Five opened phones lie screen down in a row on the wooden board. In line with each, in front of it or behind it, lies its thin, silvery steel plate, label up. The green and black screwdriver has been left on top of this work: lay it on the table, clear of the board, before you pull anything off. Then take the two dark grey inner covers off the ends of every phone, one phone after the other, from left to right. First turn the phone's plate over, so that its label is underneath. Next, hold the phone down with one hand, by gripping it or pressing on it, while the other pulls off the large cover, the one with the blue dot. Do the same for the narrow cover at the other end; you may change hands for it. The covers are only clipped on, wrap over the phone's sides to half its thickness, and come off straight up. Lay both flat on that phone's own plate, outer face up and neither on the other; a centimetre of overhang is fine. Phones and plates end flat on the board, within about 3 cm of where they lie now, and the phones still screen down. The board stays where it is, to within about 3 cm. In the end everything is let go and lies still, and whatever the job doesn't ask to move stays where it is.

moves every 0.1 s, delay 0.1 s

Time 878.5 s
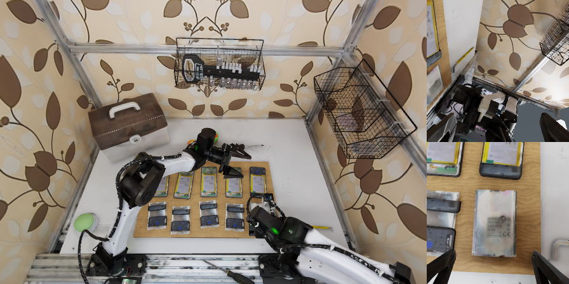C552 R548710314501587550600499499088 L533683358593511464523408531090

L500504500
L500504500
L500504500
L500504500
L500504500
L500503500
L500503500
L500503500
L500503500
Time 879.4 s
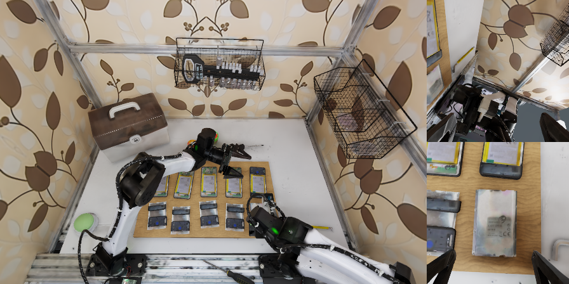C552 R548710314501587550600499499088 L533684358593511464523408532090

L500503500
R499501503501500501500 L500502500
R497503505501501502500 L500502500
R495507506 L500502500
R495510506502501503500 L500502500
R496514505
R497516504
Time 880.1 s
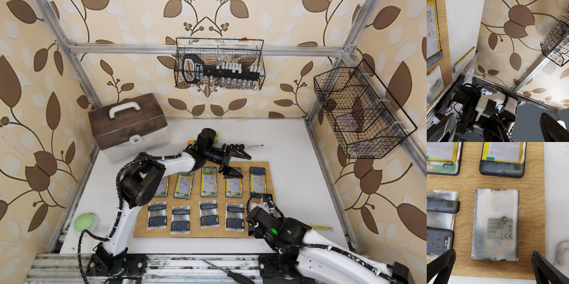C552 R548713314500587550600500499088 L533684358593511464524408532090

R496513504501501501500
R496511504
R496509504
R497508504
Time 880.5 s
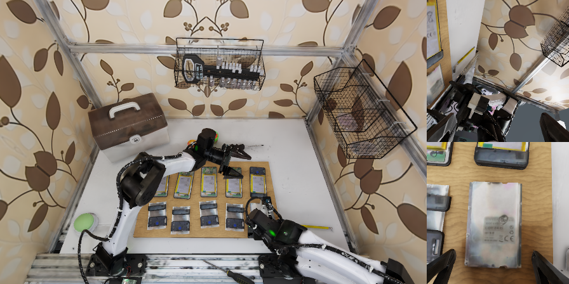C552 R548718314501587549600499499088 L533684358592511464524408532090

R498507503501501501500
R499507502
R499505502
R500505501
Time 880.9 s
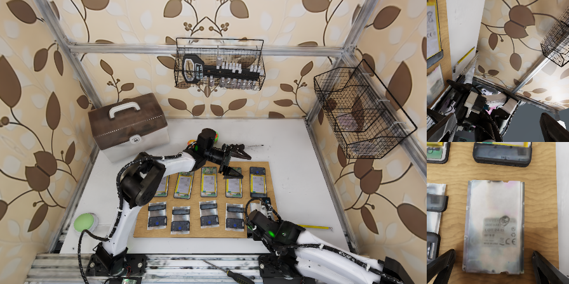C552 R548720315501586550600500499088 L533684358592511464524408532090

R500505499
R500505499
R501505498
R501505498
R500505498498501500495
R500505498498501500495
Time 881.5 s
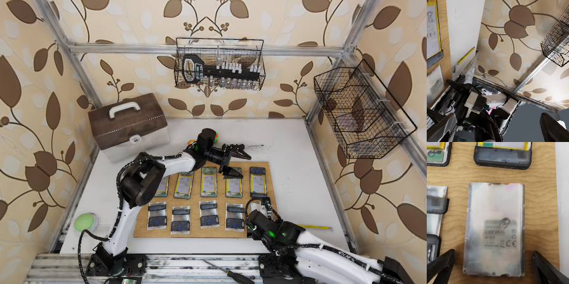C552 R548720315501586551600500499087 L533684358592511464524408532090

R500505498498500500491
R500505498498500500491
R500505497498500500491
R501504497498500500491
